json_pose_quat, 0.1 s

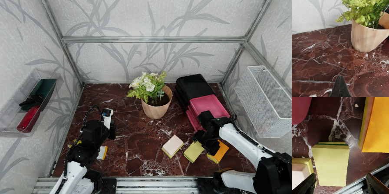R 177 -251 84, -1 1 -100, -71 -71 0, 82. L 264 224 208, 86 -27 -43, -30 -95 1, 0. Camera -131 57 882, 64 0 -77, 0 -100 0
{"right": {"position": [0.177, -0.251, 0.084], "rotation": [0.003, -0.924, 0.383, 0.006], "gripper": 0.082}, "left": {"position": [0.264, 0.224, 0.208], "rotation": [0.084, 0.837, -0.128, 0.525], "gripper": 0.000}}

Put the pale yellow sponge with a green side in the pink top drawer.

{"right": {"position": [0.178, -0.238, 0.086], "rotation": [0.001, -0.919, 0.395, 0.001], "gripper": 0.083}}
